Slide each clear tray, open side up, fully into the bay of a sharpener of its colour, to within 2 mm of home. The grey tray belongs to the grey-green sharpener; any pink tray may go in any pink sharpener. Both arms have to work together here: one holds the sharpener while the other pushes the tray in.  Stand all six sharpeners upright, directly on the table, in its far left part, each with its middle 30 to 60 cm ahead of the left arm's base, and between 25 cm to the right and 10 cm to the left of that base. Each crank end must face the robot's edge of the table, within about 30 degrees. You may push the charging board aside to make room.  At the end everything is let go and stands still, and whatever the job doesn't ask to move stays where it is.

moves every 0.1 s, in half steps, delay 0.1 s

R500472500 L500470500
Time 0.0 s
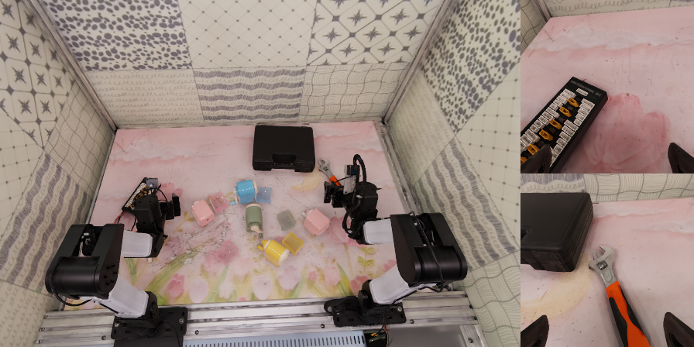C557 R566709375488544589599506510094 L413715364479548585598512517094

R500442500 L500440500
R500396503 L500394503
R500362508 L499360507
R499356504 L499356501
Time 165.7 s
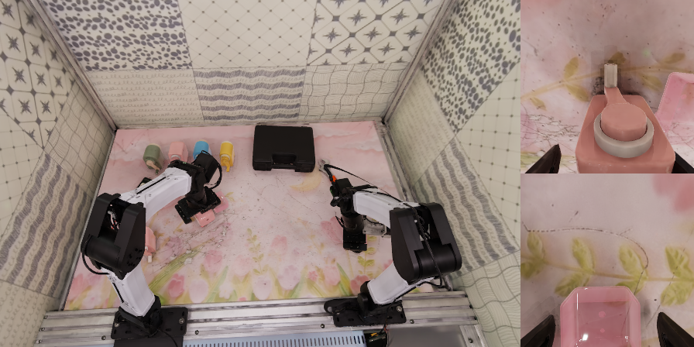C557 R580725330535594492480499402083 L451716348494600505581502559074

R496506507 L509502508504502498467
R495506506 L506500505503502497482
R496504504 L506500505503500497483
R496502504 L506500505503500497483
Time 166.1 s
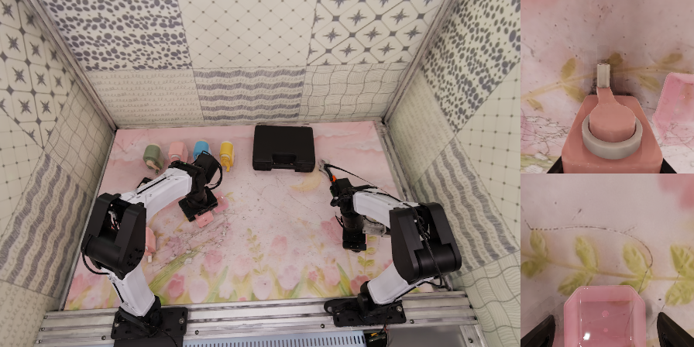C557 R579725331534594493480500402083 L451716348494600506581501559055

R496502502 L506500505
R497502500 L506500505
L504500504
L503492503
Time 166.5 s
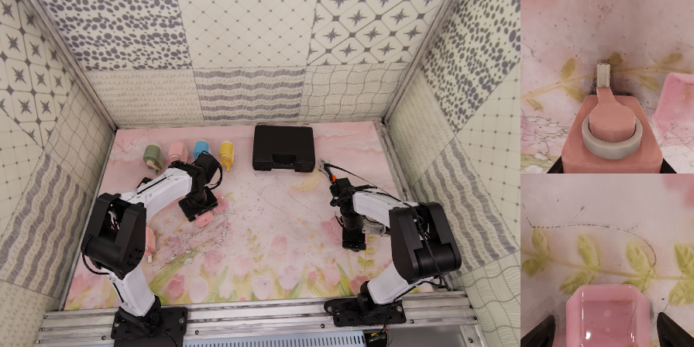C557 R579725331534594494481501402083 L451716348494600506581501559055

L503482503
L504456504504500498490
L506428508507500496490
L520408494508492497490
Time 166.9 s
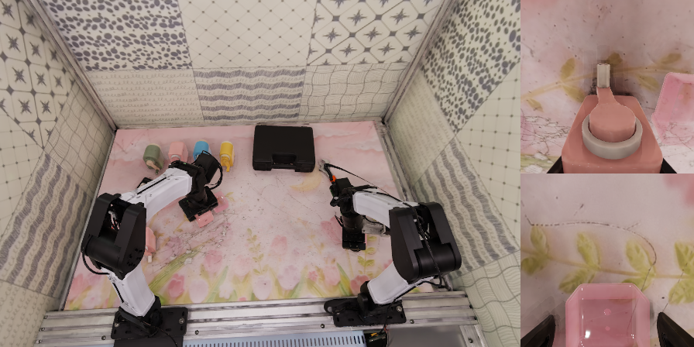C557 R579725331533594494481500402083 L452716349495600506581501559055

L527398474506482500490
L526408458503480500490
L528432444500472503490
L528454433497464506490
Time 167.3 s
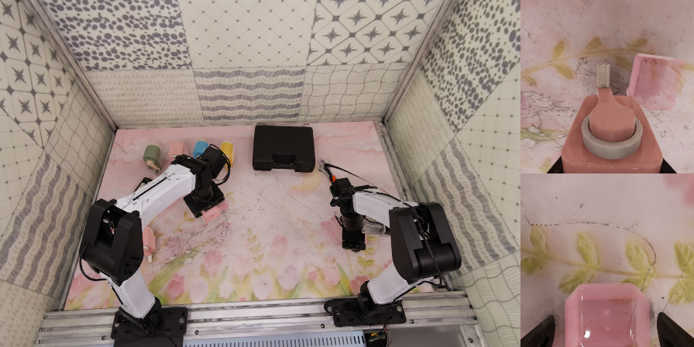C557 R579725331533594494481500402083 L458706347496599509579497562055

L535464425497458506490
L539472424499456504490
L536476427502452504490
L524482437500454506490
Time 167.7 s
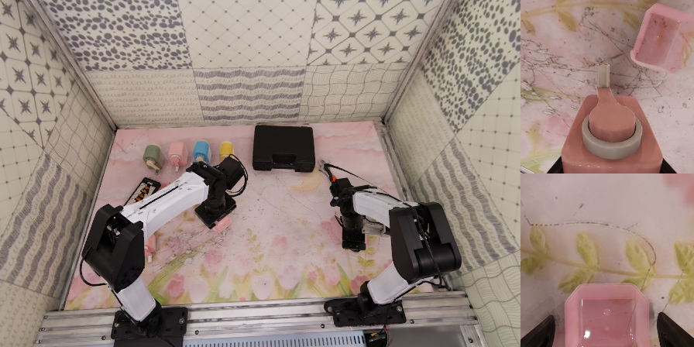C557 R579725331533594494481500402083 L468704337495600507569499572055

L525498444500456506490
L523510453499458504490
L519516460499464504490
L512524473499472504490
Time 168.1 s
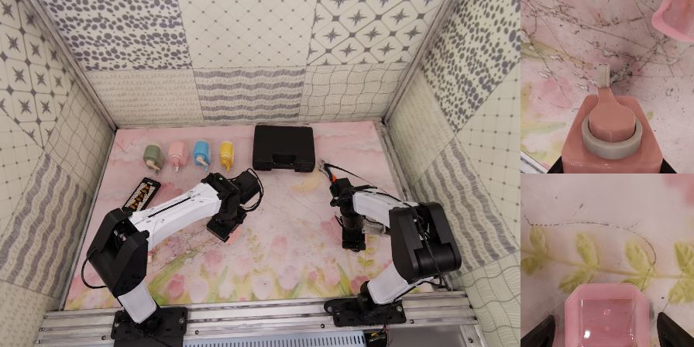C557 R579725331533594494481500402083 L476706329493600506556499583055

L505530483499478504490
L500532486499484504490
L495528490499488504490
L494520495500492503490
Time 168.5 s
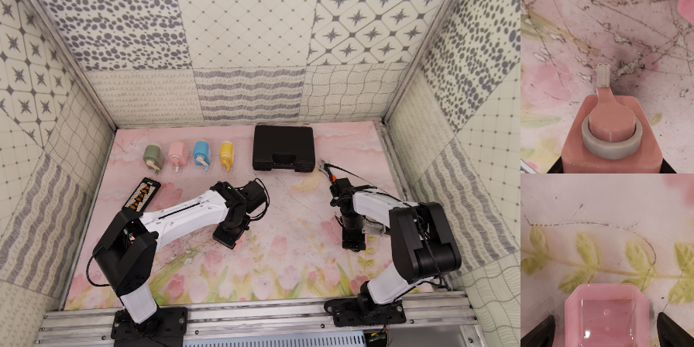C557 R579725331533594494481500402083 L478711326492600505548499588055

L491516497500494503490
L490514496
L489512498
L491512495
